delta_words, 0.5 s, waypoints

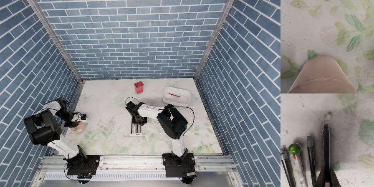R -27 865 394, 1 99 12, 100 -1 0, 8. L -481 829 361, 28 95 -10, 4 -11 -99, 18. Camera 882, -2 79 62, 100 3 0

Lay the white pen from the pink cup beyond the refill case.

R down 3 cw 1 close 4 L right 1 down 1 tipaway 0 close 5
